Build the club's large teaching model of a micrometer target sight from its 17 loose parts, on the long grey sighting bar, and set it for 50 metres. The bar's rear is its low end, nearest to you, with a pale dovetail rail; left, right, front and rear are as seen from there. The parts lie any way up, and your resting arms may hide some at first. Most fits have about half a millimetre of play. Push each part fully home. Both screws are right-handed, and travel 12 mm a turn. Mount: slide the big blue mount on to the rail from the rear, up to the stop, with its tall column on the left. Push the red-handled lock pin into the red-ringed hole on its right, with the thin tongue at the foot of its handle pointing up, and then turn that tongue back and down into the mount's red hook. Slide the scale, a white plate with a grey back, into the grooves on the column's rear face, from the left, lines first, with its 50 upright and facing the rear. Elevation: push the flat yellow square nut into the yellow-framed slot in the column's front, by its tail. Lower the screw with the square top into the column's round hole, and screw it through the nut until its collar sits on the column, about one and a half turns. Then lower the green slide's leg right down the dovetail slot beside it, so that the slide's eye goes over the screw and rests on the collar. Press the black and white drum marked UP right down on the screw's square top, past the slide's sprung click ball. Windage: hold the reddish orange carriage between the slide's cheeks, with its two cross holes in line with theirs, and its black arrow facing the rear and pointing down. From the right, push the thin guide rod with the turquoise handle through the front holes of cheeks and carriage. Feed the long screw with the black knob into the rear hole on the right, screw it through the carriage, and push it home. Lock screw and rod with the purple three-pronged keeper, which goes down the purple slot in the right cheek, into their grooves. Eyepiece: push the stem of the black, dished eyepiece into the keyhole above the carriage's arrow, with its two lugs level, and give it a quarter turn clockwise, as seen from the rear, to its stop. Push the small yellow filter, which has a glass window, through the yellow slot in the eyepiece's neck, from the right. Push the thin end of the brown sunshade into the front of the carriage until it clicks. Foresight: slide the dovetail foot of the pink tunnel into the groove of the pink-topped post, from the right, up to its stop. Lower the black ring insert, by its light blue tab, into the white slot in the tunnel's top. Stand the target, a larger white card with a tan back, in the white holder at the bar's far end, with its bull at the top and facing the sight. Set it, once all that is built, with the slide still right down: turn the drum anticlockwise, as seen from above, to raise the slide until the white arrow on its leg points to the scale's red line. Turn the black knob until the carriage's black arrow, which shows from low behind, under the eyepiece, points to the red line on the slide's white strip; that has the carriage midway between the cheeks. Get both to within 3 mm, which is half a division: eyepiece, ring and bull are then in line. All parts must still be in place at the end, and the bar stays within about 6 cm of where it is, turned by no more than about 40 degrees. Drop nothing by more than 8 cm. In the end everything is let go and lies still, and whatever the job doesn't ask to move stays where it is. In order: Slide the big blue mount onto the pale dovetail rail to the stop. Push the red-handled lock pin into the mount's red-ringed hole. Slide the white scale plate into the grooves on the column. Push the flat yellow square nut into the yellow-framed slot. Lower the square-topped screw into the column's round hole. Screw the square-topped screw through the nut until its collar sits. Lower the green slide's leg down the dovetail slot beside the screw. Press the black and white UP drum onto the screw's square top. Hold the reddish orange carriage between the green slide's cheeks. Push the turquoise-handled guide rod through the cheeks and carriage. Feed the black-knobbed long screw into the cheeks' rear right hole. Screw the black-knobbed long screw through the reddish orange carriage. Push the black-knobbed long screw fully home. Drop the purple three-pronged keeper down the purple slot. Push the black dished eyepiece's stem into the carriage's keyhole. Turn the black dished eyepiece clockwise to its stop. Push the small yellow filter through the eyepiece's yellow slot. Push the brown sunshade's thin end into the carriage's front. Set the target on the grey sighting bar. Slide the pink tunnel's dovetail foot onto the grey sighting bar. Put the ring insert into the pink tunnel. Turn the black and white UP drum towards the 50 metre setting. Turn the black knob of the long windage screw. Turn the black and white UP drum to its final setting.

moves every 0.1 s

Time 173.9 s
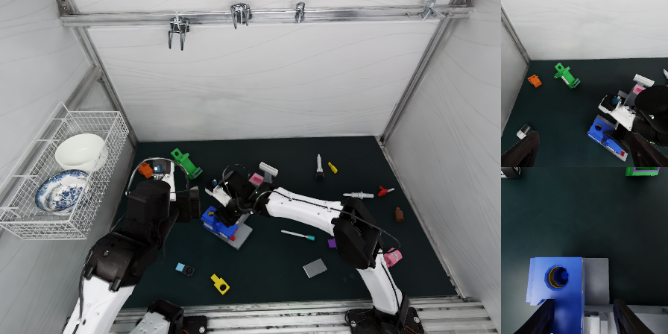C551 R473698360447580529554506584057 L452638342502546589600499498090

R524520510498502491500
R526520512499502491500
R525520512499502490500
R525520511500503490500
R524520509500503490500
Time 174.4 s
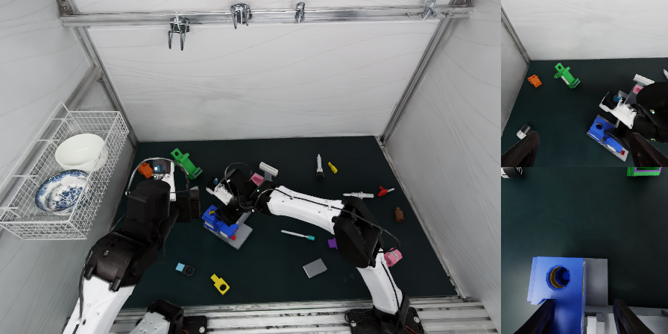C551 R474698361446580527553507584057 L452638342502546589600499498090

R523520509500503490500
R524520509500504490500
R523520509500504490500
R524520509500504490500
R524520509500504490500
R524520509500504490500
R524520509500504490500
R524520509500504490500
R524520509500504490500
R523520509500504490500
R500500500500500500500
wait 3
R502503498500501498500
R502506494500501496500
R504509492500502494500
R506512491500503493500
R508514490500504491500
R509517488500504489500
R509517488500503490500
